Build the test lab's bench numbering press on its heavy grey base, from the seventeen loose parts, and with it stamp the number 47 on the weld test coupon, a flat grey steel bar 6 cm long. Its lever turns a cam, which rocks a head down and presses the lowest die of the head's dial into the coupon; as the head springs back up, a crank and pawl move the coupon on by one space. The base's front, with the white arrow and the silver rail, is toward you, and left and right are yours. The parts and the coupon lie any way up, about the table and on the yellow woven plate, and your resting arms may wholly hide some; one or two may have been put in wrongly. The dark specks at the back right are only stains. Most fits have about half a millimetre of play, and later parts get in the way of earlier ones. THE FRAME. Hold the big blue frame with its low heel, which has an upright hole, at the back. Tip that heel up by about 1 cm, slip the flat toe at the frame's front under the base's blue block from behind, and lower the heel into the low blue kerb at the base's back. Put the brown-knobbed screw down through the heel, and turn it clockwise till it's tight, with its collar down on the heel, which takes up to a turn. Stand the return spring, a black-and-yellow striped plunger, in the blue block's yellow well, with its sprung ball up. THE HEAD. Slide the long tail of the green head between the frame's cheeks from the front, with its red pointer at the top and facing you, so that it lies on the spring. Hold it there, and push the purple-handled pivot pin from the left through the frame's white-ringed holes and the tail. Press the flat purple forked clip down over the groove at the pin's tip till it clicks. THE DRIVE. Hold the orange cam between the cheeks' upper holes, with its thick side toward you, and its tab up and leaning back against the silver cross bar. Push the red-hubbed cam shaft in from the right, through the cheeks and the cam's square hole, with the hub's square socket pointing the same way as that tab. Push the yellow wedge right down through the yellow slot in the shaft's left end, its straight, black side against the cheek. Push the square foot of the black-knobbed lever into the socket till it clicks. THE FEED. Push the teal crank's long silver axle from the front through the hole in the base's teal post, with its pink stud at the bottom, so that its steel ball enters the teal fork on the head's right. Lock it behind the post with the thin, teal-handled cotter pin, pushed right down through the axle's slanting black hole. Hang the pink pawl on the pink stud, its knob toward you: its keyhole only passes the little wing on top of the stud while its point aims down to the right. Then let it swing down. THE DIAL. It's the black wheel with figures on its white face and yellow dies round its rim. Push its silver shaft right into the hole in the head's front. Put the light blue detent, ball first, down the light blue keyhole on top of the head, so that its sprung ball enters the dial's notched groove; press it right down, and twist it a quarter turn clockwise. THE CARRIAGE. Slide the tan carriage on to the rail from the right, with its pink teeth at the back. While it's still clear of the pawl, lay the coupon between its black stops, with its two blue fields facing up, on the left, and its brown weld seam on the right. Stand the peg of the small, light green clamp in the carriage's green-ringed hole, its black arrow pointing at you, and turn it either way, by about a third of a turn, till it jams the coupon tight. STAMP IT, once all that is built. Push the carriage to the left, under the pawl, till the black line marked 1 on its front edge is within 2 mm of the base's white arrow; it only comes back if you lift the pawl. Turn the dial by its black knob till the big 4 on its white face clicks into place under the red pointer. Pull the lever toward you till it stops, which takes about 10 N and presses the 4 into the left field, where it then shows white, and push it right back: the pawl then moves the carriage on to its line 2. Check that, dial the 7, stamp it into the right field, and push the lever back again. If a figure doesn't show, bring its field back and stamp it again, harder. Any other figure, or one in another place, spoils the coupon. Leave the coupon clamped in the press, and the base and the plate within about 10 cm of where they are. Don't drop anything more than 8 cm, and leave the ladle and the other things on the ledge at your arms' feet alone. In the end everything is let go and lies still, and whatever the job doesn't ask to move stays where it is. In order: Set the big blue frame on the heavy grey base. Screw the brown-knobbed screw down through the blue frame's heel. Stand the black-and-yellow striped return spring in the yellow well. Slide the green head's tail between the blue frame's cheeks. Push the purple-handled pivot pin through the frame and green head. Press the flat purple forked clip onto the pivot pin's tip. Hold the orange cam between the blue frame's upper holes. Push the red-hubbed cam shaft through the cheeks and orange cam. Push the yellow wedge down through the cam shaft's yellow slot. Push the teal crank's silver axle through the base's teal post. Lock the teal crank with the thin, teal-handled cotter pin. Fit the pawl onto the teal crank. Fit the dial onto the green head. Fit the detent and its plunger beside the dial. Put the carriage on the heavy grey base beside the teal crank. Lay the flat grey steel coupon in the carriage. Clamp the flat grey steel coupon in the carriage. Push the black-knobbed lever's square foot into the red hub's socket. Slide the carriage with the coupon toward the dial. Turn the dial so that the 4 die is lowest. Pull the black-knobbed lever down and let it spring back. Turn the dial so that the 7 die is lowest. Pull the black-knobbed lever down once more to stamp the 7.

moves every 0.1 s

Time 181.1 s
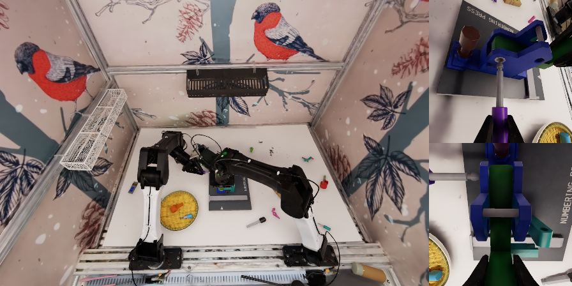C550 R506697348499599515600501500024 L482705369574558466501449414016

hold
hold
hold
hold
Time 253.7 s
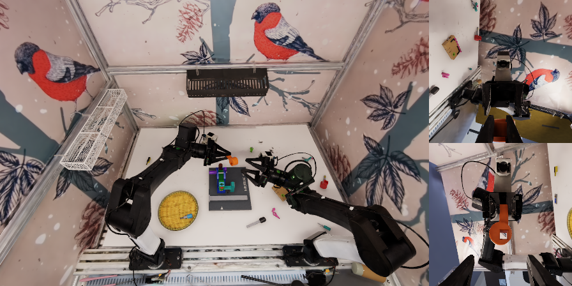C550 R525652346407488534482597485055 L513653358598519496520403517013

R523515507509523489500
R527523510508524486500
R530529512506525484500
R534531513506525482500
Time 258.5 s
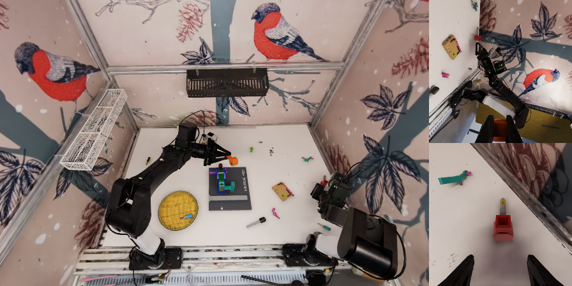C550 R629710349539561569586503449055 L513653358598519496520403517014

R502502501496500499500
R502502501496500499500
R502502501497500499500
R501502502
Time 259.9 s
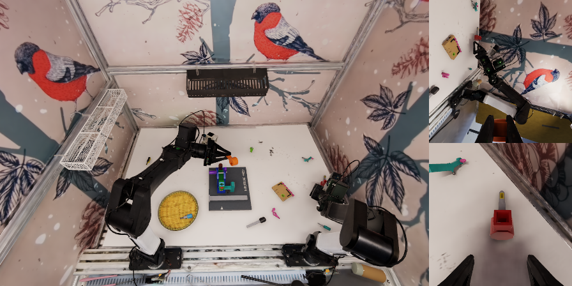C550 R630715350539566564586500449055 L513653358598519496520403517014

R509499514505501498500
R509498515506501498500
R510497514506501498500
R510497514505501498500
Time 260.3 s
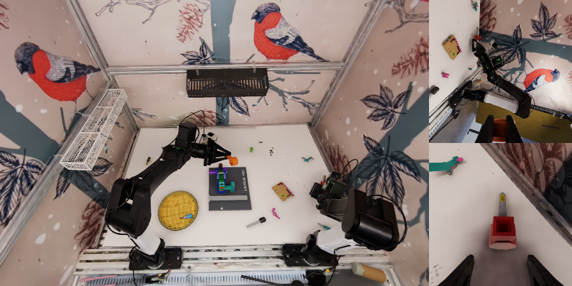C550 R632717353539566565586500449055 L513653358598519496520403517014

R508495511505501498500
R507496510505501498500
R506498509504501499500
R506499509504501499500
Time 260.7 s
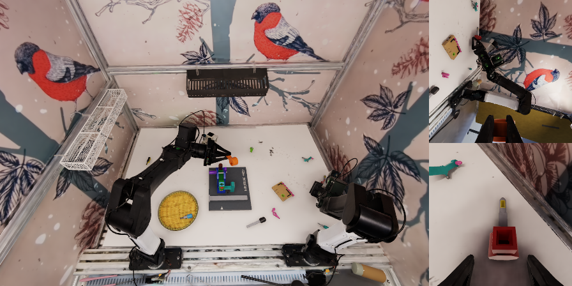C550 R633718355539565565586500449055 L513653358598519496520403517014

R507499509504501499500
R507499509504500499500
R506498507504500499500
R505497506504500499500
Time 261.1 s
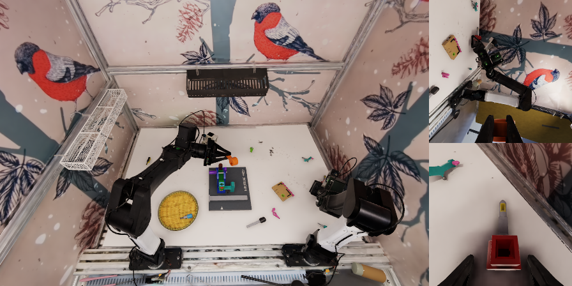C550 R634720357539565565586500449055 L513653358598519496520403517014

R504495504504501499500
R503496503503501499500
R503496502
R502496502
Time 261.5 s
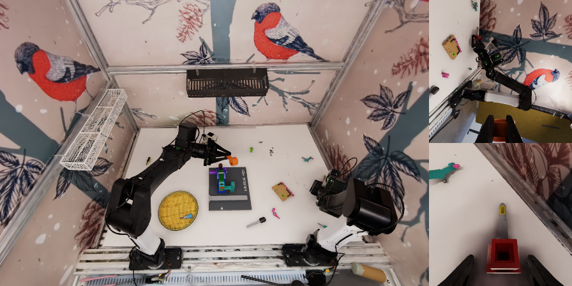C550 R635719358540564566586500449055 L513653358598519496520403517014

R502497502
R501498500
hold
hold
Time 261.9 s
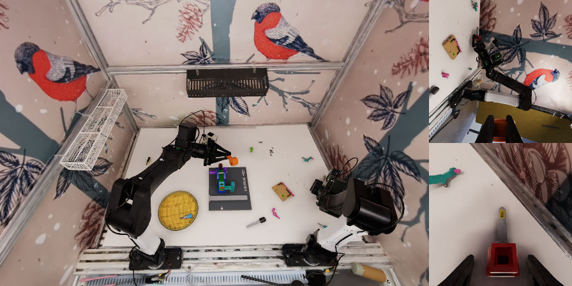C550 R635718358540562567586500448055 L513653358598519496520403517014

hold
R499501499500500501460
R499501499500500501460
R499501499500500501463
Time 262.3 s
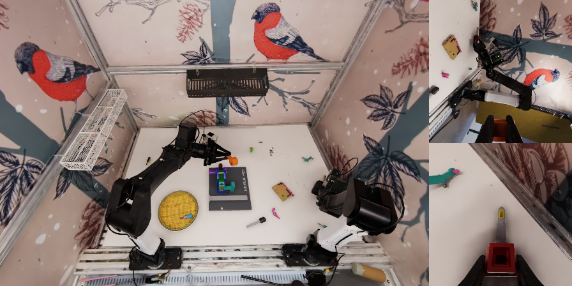C550 R635718358541562567585500448030 L513653358598519496520403517014

R499501499500500501471
R499501499500500501471
R499501499500500500471
R499493499
R499484499
R498477499
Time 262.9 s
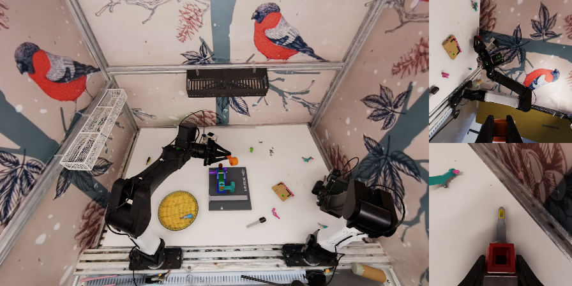C550 R635716357541562567585500448030 L513653358598519496520403517014

R499472499
R499481500
R499491500
R499499500497500502490
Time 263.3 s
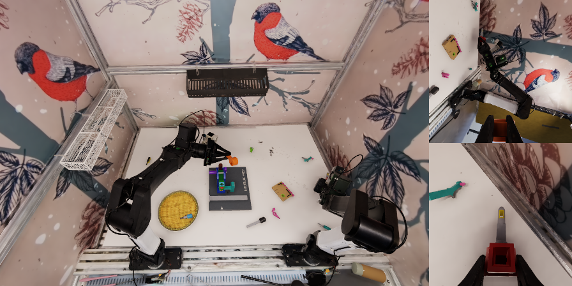C550 R635711357541562567585500448030 L513653358598519496520403517014

hold
R501496502
R501494503
R501495502
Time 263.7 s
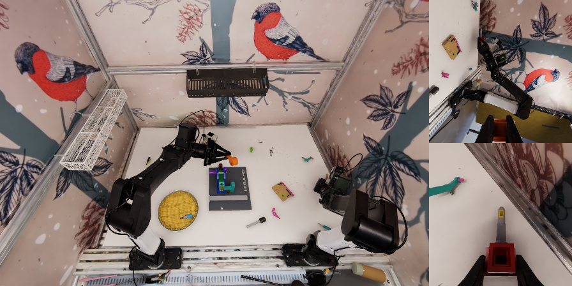C550 R635712357540564566585500448030 L513653358598519496520403517014

R501496502
R501497502
R500498501
hold
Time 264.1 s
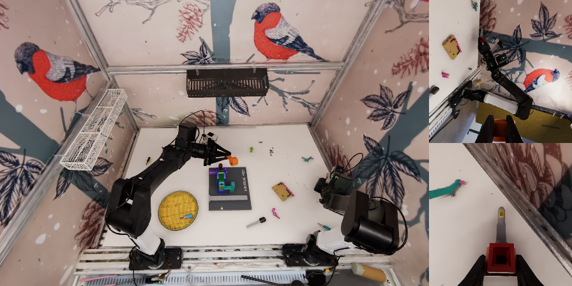C550 R635711357540563566585500448030 L513653358598519496520403517014

hold
hold
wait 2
L495503503507501501490
L489505506515503503490
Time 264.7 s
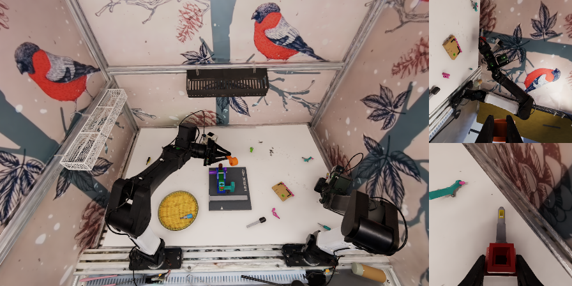C550 R635710357541563566585500448030 L513653358598520496520403514014

L486508508521504504490
L484512509523505504490
L487522507522507505490
L489528505521508506490
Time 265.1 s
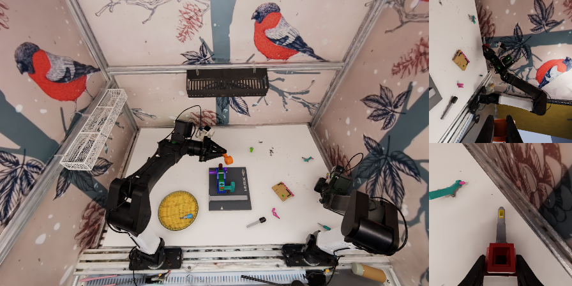C550 R635710357540563566585500448030 L509652361597524497523403489014

L491529504522509506490
L491527503523509505490
L493527503523509505490
L494527503523509505490
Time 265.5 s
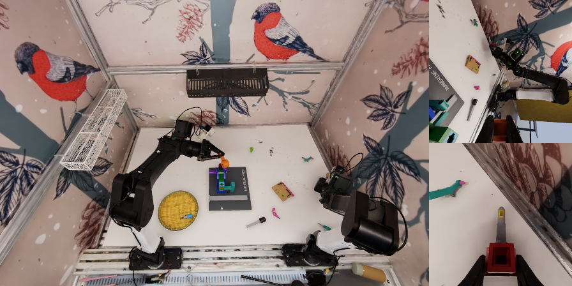C550 R635710357540563566585500448030 L507657361596528495524410464014

L495528502523509506490
L496528502523509506490
L496529502523510506490
L498529502523510506490
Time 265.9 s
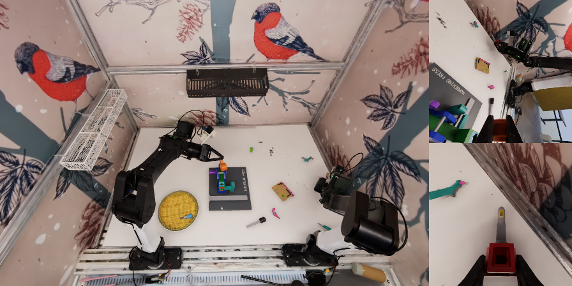C550 R635710357540563566585500448030 L506661361594533493522422441014

L499529501523511506490
L500529498522512506490
L501527498522513506490
L501527496521513505490
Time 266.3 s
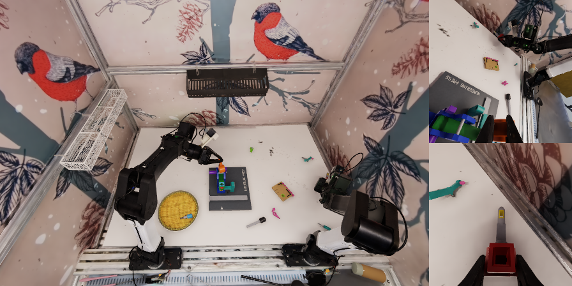C550 R635710357540563566585500448030 L506666362592538491517439422014

L502526494521514505490
L502526493520515505490
L502526494518514505490
L502526495517514504490
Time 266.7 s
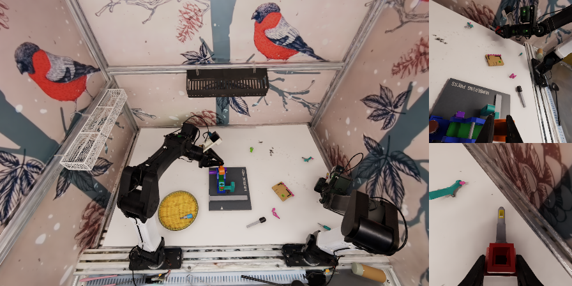C550 R635710357540563566585500448030 L506669360590541488508457410014

L501526496510510504490
L500525498505506504490
L500524500501503503490
L500524500498502503490
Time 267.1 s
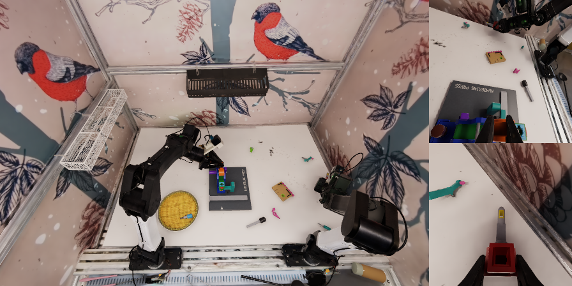C550 R635710357540563566585500448030 L507671360589544486502467405014

L500526500497501503490
L500526500496501503490
L499523499496500503490
L499522498496500503490
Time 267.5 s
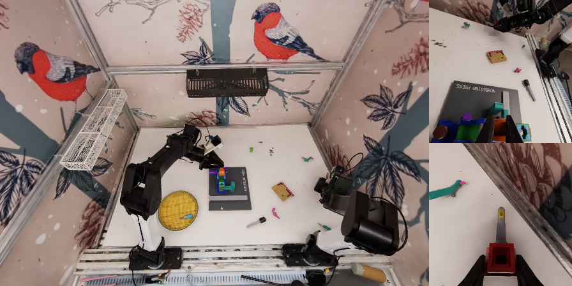C550 R635710357540563566585500448030 L507673361589544486501469405014

L499521497495500503490
L499521497495500503490
L499520497495500503490
L499518497495500503490
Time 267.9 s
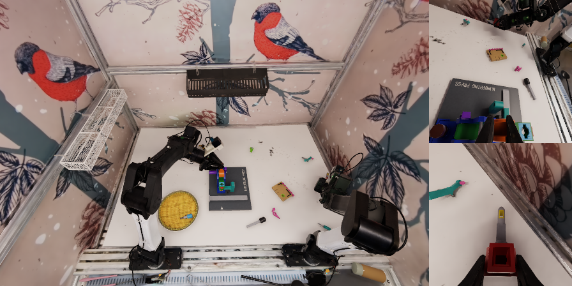C550 R635710357540563566585500448030 L507676360588545485501467406014

L499512498497500502490
L500504499
hold
hold
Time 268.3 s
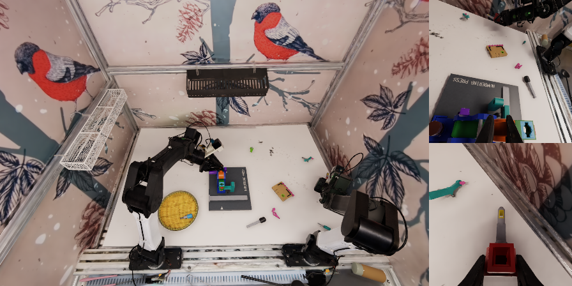C550 R635710357540563566585500448030 L507678360588545485502465406014

hold
L501502500
L501505499500502500490
L501506499
L501505500
hold
